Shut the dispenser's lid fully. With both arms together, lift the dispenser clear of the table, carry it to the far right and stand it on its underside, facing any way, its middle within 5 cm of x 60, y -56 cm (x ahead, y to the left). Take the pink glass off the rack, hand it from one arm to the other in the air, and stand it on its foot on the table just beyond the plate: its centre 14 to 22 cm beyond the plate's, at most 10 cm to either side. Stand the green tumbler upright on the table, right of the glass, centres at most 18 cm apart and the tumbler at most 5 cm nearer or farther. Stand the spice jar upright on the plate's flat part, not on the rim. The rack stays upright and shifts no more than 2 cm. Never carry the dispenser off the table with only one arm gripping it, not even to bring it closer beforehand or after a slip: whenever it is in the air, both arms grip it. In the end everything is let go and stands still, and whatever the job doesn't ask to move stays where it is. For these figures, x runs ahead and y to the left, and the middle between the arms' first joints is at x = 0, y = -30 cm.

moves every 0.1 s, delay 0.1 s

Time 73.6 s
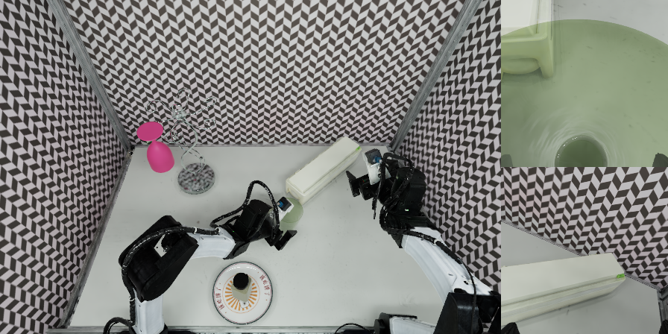C550 R582658383483527595591468525093 L525702359570554547557499418095

L481461491506498494500
L482462492507498494500
L482465494506498494500
L481467494506497494500
L476467494506497493500
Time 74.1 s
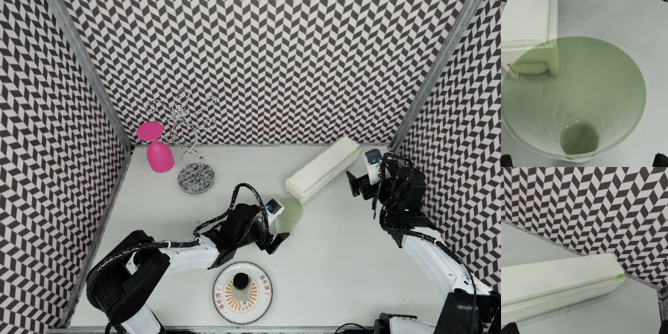C550 R582658383483527595591468525093 L518691354572547551557501418095

L472467493506496492500
L464471495507495490500
L460474497507494489500
L468478499507494490500
L469477505508492490500
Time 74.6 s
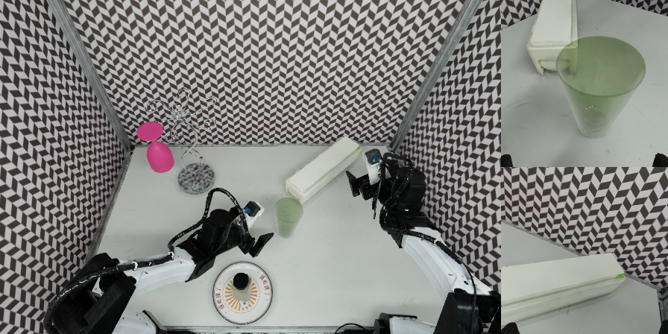C550 R582658383483527595591468525093 L503686351571541558563500422095

L468475510510490489500
L461477514511488489500
L458477516512486489500
L459476517513485489500
L462475517514485490500
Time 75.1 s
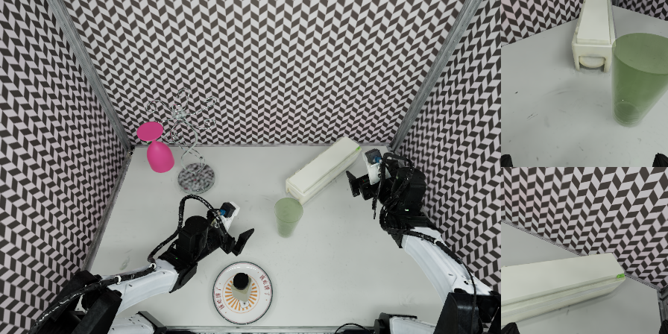C550 R582658383483527595591468525093 L488685354563532570574501433095

L461475518514484491500
L458475519514483492500
L458475518514483492500
L457476518514482493500
L456478518514482493500
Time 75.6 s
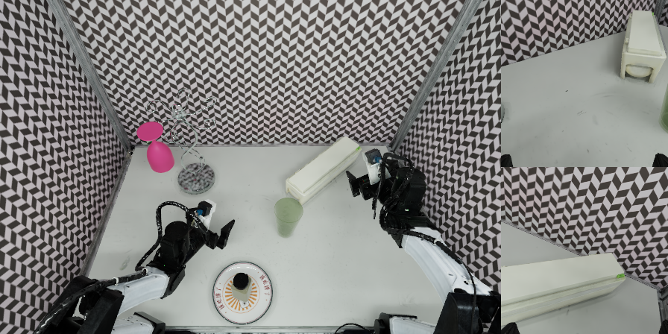C550 R582658383483527595591468525093 L472684360550522584586502449095

L457480517513482494500
L456482518512482495500
L456480518513482495500
L455480519513482495500
L454481518513482496500
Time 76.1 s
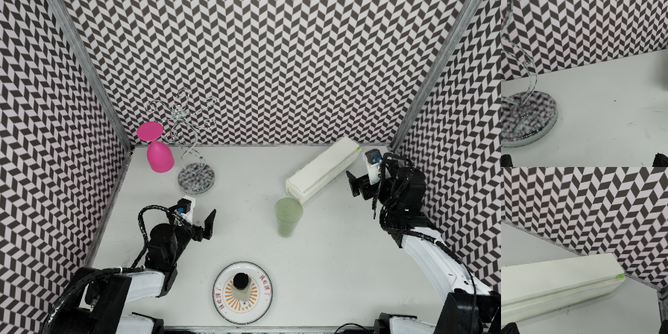C550 R582658383483527595591468525093 L456683367531514594595503468095

L454481517513482496500
L453480517513482496500
L466479512512487497500
L466476514513487497500
L464475518514487498500
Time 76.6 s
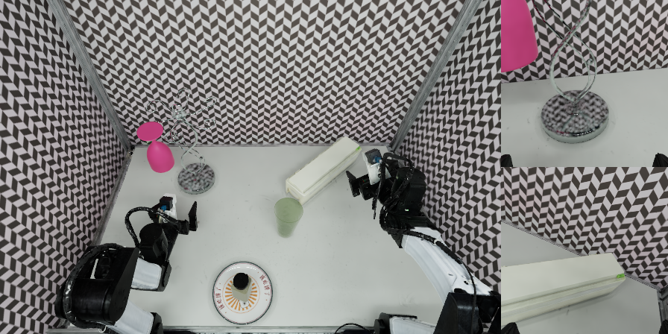C550 R582658383483527595591468525093 L441684372513509599599503487095

L459477521513485498500
L465478517512488498500
L474477518511491498500
L480479519510493499500
L483481520509494499500
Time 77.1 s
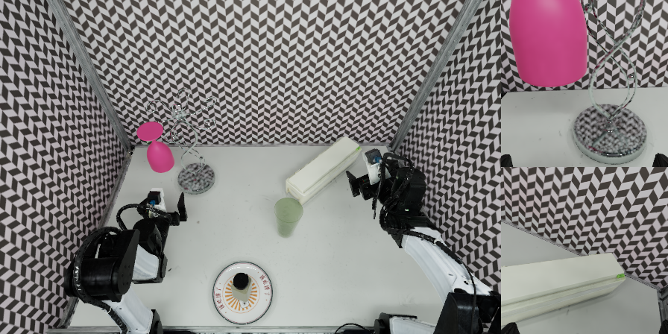C550 R582658383483527595591468525093 L430683379501502600600503499095

L484484517508494499500
L485485514507495499500
L487486511506495499500
L488486510506495499500
L489487510506496498500
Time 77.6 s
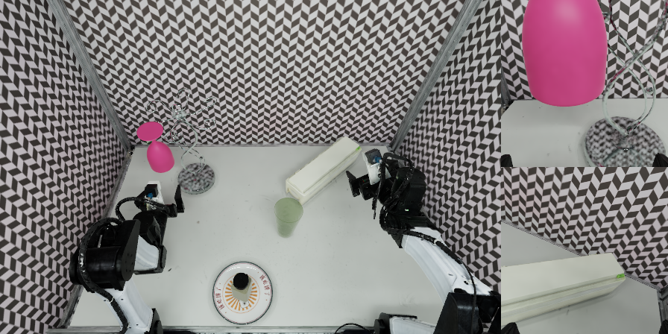C550 R582658383483527595591468525093 L427682384497499600600503503095

L488489510505496498500
L487489510505496499500
L490488507505496499500
L492489505505497499500
L494490502504497499500
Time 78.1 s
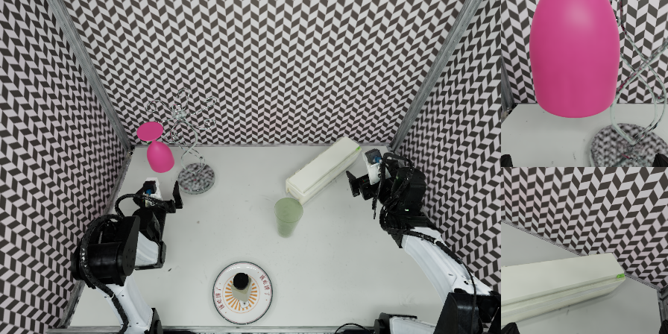C550 R582658383483527595591468525093 L425681387496498600600503505095

L494490502504497499500
L494490502504497499500
L494489502504497499500
L495490502504498499500
L496491501504499499500
L498494500
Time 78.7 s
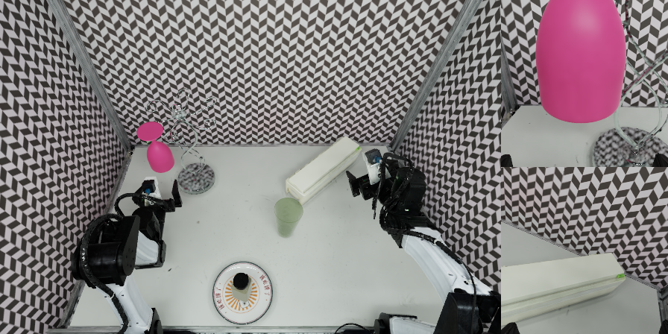C550 R582658383483527595591468525093 L424680387493496600600502507095

L499497500
hold
hold
L500502500
hold
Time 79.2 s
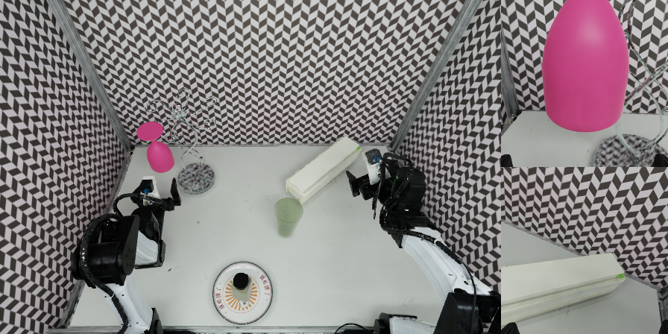C550 R582658383483527595591468525093 L423679387493494600600502507095

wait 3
L500499507499500501500
L500496514
L499495521499500502500
L499499523497501503500
L500506523495501503500
L500509523494501503500
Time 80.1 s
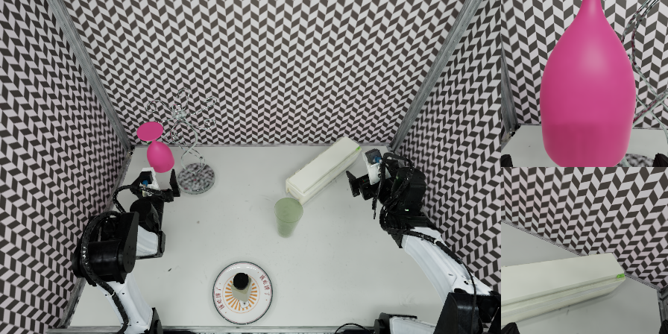C550 R582658383483527595591468525093 L422673395493490599600502507095

L501510516494501502500
L501510514494501502500
L501510512495501502500
L501509513496501502500
L502509511496501501500
